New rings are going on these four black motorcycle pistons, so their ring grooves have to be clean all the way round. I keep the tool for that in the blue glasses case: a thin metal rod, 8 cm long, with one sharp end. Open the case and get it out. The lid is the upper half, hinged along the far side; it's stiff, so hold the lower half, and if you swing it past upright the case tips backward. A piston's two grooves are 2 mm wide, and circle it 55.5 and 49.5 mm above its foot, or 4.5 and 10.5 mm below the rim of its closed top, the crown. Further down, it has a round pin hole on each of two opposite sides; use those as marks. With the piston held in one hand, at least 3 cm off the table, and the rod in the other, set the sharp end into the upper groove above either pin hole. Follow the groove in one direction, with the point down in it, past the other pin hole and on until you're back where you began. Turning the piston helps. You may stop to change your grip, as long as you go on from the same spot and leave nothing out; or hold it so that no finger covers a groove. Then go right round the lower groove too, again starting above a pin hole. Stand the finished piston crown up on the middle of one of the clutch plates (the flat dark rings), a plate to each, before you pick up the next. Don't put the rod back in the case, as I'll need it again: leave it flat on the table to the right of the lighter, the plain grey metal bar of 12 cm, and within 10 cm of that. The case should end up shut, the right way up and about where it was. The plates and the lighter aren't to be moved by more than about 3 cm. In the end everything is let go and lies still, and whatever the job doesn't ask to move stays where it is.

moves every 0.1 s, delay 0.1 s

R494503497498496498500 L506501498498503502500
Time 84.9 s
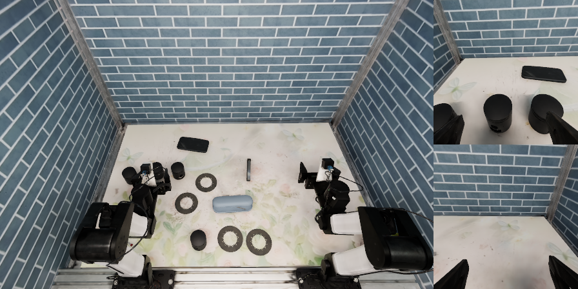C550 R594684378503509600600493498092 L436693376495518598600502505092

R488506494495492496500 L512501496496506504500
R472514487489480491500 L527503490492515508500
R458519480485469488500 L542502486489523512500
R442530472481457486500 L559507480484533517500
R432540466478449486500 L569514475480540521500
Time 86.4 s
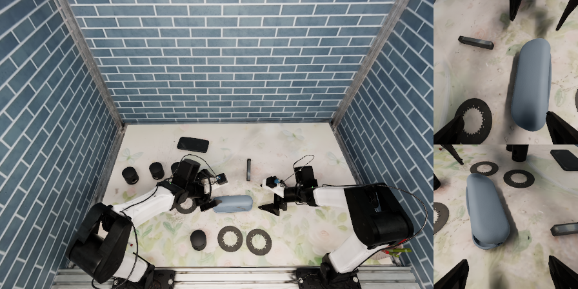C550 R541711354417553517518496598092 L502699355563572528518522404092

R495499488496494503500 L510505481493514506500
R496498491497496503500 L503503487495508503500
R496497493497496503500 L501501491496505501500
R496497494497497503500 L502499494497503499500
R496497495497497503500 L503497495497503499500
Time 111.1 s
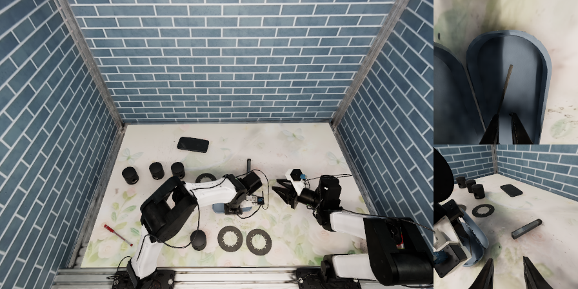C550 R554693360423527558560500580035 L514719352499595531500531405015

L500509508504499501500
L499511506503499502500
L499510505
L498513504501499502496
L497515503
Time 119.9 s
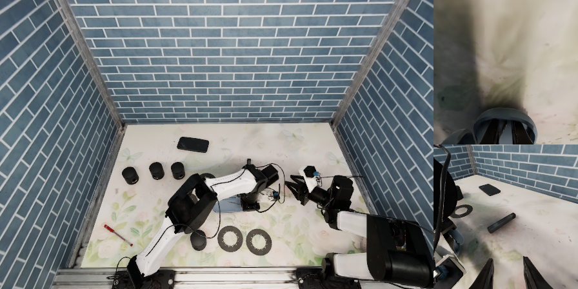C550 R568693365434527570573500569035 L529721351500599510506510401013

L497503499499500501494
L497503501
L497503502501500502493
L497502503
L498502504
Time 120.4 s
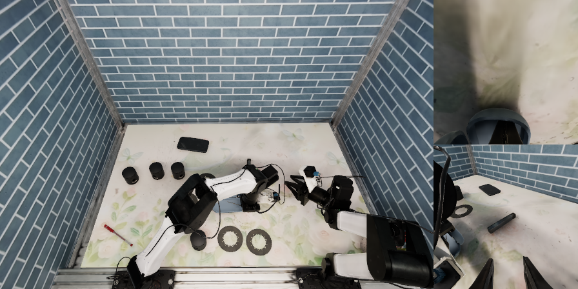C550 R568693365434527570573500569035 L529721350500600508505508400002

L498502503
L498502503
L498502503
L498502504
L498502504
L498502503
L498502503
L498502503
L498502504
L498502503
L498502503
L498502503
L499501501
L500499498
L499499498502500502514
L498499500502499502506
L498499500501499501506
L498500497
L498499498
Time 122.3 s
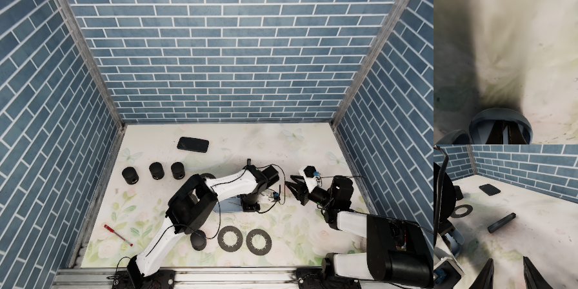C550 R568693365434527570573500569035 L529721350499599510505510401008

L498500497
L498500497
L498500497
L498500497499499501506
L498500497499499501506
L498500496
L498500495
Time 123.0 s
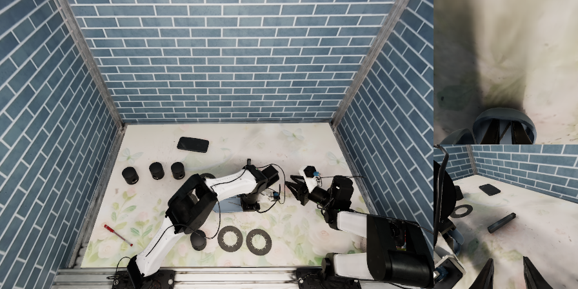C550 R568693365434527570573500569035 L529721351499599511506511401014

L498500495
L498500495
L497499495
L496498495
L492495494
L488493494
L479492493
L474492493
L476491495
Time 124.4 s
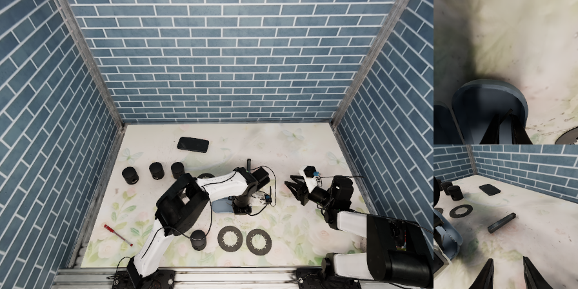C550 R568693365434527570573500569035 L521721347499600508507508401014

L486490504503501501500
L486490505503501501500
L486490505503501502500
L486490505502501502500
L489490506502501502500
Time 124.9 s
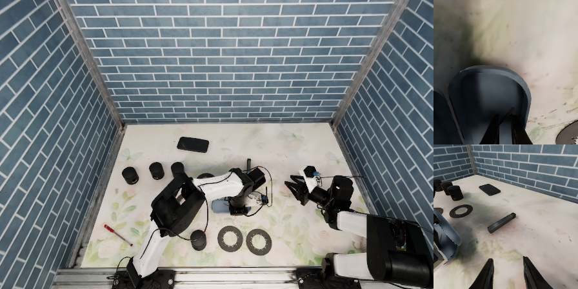C550 R568693365434527570573500569035 L518721346500600508506508401014

L490490506
L491490506503500502500
L491490506503500502500
L491490506503500502500
L494490505
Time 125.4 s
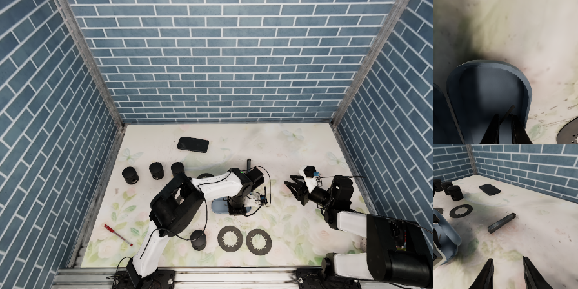C550 R568693365434527570573500569035 L516721346498600508506508400014

L498490505
L503491505503500498500
L507492505503500497500
L507493504502500496500
L507496504502500497500
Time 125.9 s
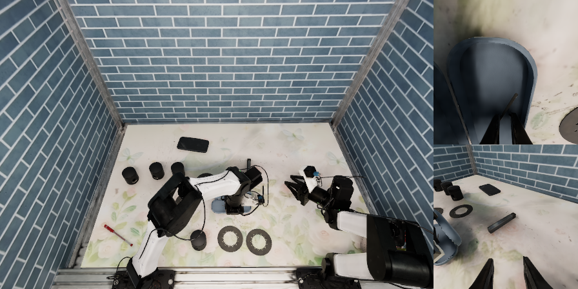C550 R568693365434527570573500569035 L513719347496600509505509401014

L507497503501500497500
L506498503
L505499503
L504499503
L504499502
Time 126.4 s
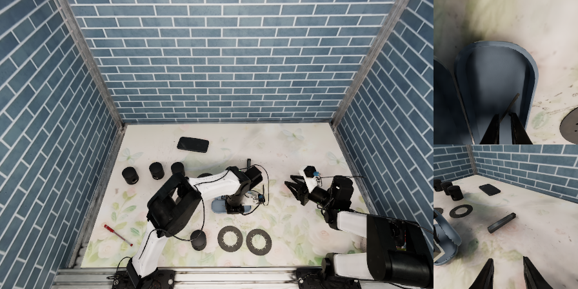C550 R568693365434527570573500569035 L514719347497600510505510401014

L503499501
hold
hold
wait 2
L498502499499506500500
L497503498499512500500
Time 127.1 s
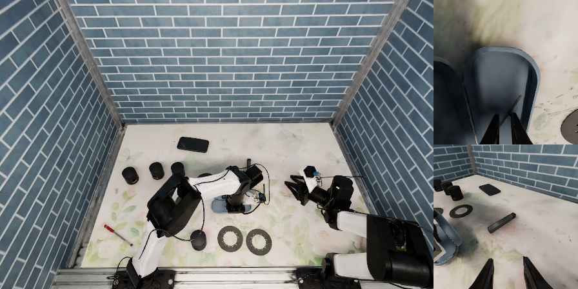C550 R568693365434527570573500569035 L515719348498599510505510401014

L497504498499515500500
L496506497499516501500
L496507496499511501500
L496508496499507501500
L496508496499504501500
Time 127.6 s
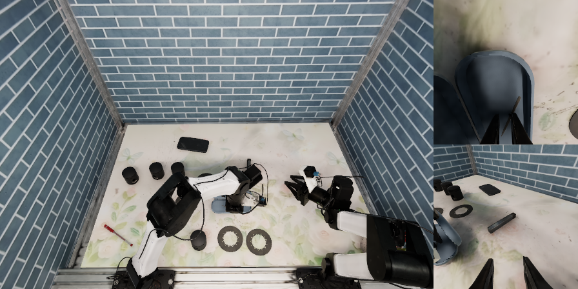C550 R568693365434527570573500569035 L515719349500599511490511401014

L495507496
L495507496
L495507495497501501500
L495507495497500501495
L494507494496500502495
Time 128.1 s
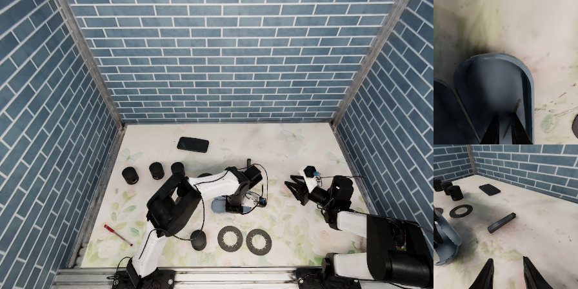C550 R568693365434527570573500569035 L516720349501599511488511401013

L494507494497500502494
L494507493497500502500
L494506494497500502500
L494506494497500502500
L494506494497494502500
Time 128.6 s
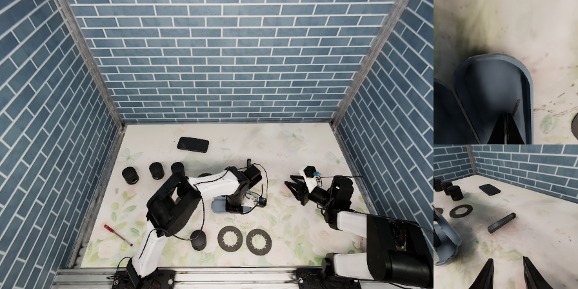C550 R568693365434527570573500569035 L516720349502599510489510401004

L494506494497488502500
L494505495498484502500
L495505496498482502500
L496505496498486502500
L496505497498490502500
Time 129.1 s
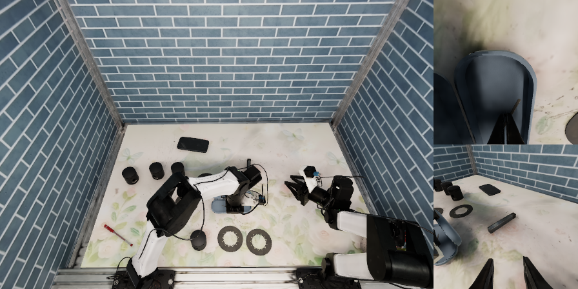C550 R568693365434527570573500569035 L515720348501600509501509400004

L497505497499494502500
L498504498499496502500
L498504498499497502500
L498504498499498502500
L498504499
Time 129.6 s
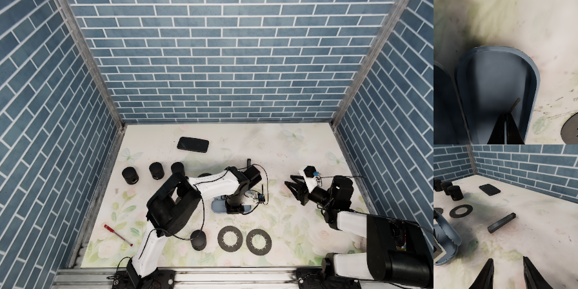C550 R568693365434527570573500569035 L515720348500600508506508401004

L499504499
L500504500
L500504500
L500502500
hold
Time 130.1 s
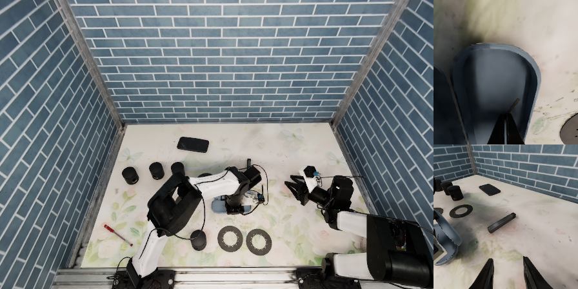C550 R568693365434527570573500569035 L514721347499600508508508401004

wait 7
L500499500501501500500
L500497500501502500500
L500496500503509500500
L500494501504516500500
L499494501505523500508
L498494500506526500508
L498495499506528499508
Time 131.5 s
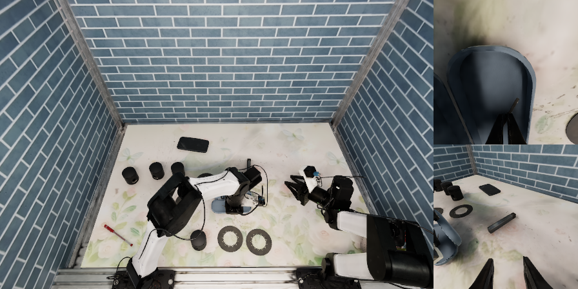C550 R568693365434527570573500569035 L514721348500599511492511401011

L498495498505528499500
L498496498503524499500
L498497497502520499500
L498498497501513499500
L498499496500509499500
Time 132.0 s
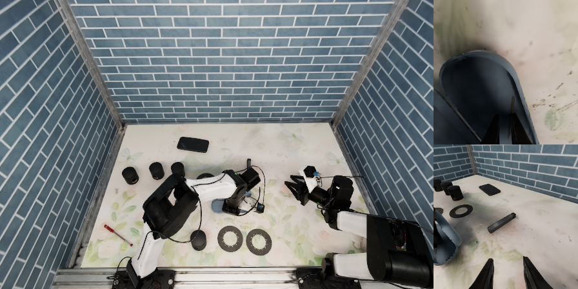C550 R568693365434527570573500569035 L515720349503599515469515406014

L498501496500506499500
L497502495499504499500
L497503495499503499500
L497504495
L498502496
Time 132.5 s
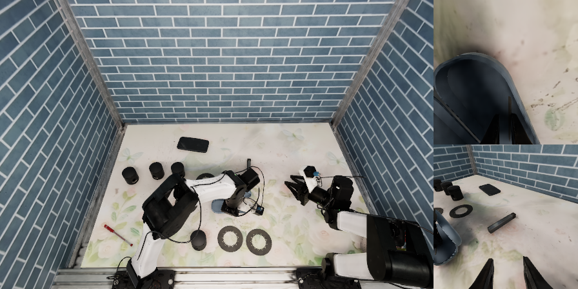C550 R568693365434527570573500569035 L515721348504599515465515408014

L498502496
L497502496
L497502496
L498502496
L498502496
L498502496
L497502496
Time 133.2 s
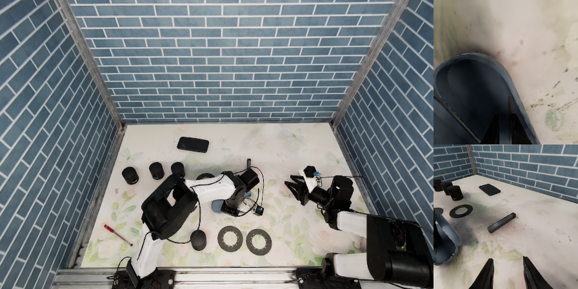C550 R568693365434527570573500569035 L515721348505599516464516408014

L497502496
L497502496
L497502496
L498502496
L497502496
L498502495498500501495
L498503495497500501495
L498503496497500501495
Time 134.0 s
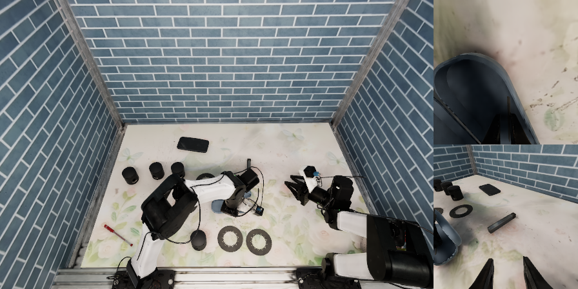C550 R568693365434527570573500569035 L514721348505599515463516408009

L499503497497500501500
L499503497
L500503498
L500502499
L501502499
L501502499
L501502499
L501502499
L501502499
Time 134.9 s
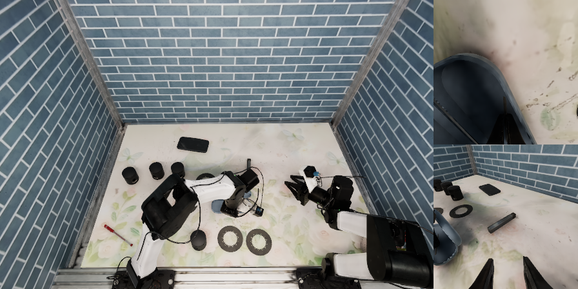C550 R568693365434527570573500569035 L514721347504599514463514408005

L501502499
L501502499
L501502499
L501502499
L501502499
L501502499
hold
L500502499499500500495
L500502499499500500495
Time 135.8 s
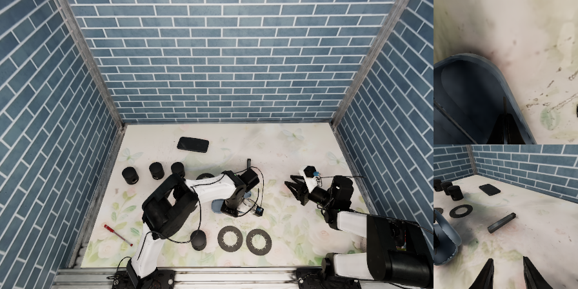C550 R568693365434527570573500569035 L514721347504599513463513408002

hold
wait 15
L500499500
L500497500
L500496500500496500499
L500495500500491500499
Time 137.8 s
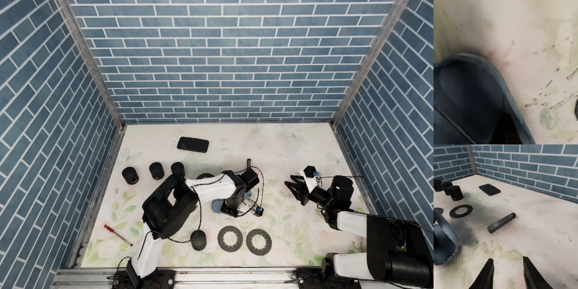C550 R568693365434527570573500569034 L514721347504599512464513408002

L500495500500483500499
L500495500501477500499
L500495500501474500499
L499496501502473500499
L499496500502474501499
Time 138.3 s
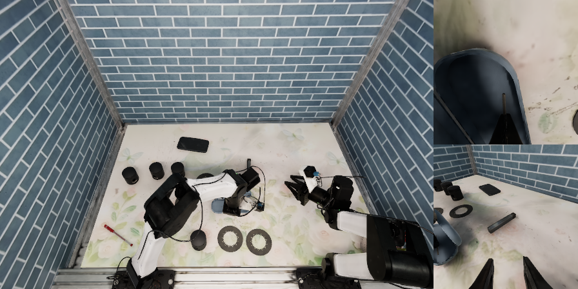C550 R568693365434527570573500569034 L514721348502599512486512402002

L498497498502477501499
L498498497501483501499
L497498496501489501499
L497499496500494502499
L497500496500496502499
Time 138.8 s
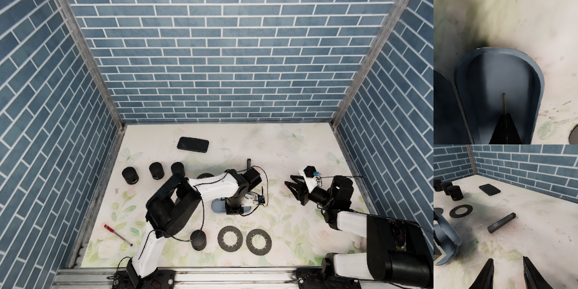C550 R568693365434527570573500569034 L515721349500599513504513401002

L497500495500497502514
L497500495500498502512
L497500495500498502509
L497500492
L497500492
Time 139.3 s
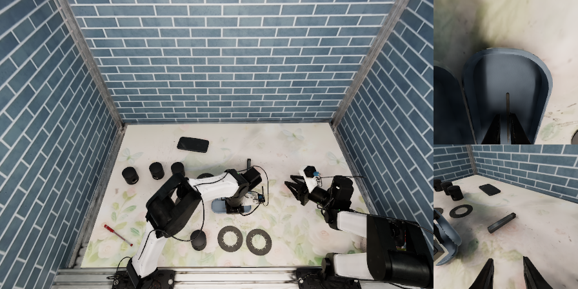C550 R568693365434527570573500569034 L515721349500599515506515401012

L497500492
L497500492
L497500493
L497500493
L497500494
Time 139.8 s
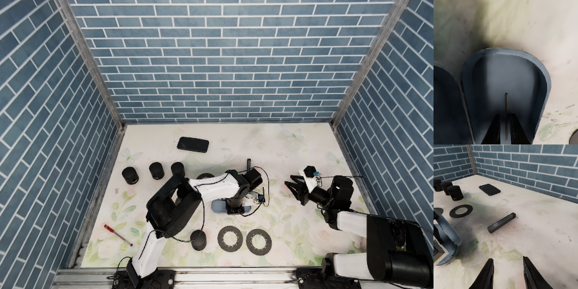C550 R568693365434527570573500569034 L515721349499599516507516401012

L497500494
L497500495
L497500495
L497500495
L497500495
L497500495
L497500496
L497500496
L497500496
L497500496
L497500496
L498498497
L499496499
L496494498
L494492500499502501500
L489493503
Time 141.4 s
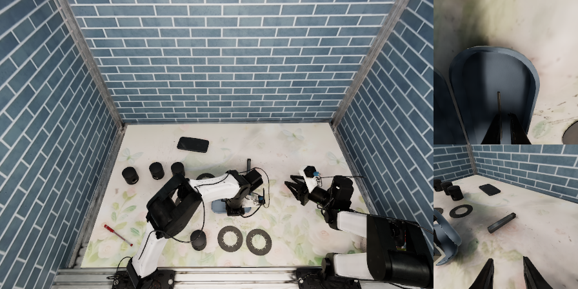C550 R568693365434527570573500569034 L515721347498599513506513401012

L485493503
L485493503
L485493505
L485493508
L486493509
